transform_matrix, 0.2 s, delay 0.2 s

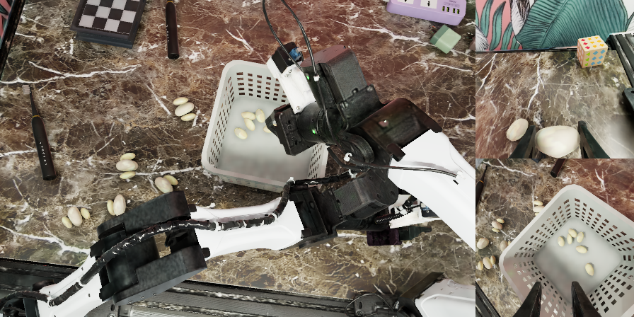R 295 -72 188, 39 47 -79, 52 -82 -24, 29. L 158 -308 99, 5 -89 -45, -99 0 -11, 41. Camera -10 -7 883, 33 0 -94, -1 -100 -1
right matrix: 0.760 0.519 0.390 0.295 0.318 -0.822 0.473 -0.072 0.566 -0.236 -0.790 0.188; gripper: 0.029
left matrix: -0.101 -0.994 0.048 0.158 -0.448 0.003 -0.894 -0.308 0.888 -0.112 -0.446 0.099; gripper: 0.041

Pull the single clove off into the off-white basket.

right matrix: 0.753 0.512 0.413 0.279 0.327 -0.837 0.439 -0.087 0.570 -0.195 -0.798 0.214
left matrix: -0.017 -0.999 0.046 0.169 -0.535 -0.029 -0.844 -0.362 0.845 -0.039 -0.534 0.060; gripper: 0.000
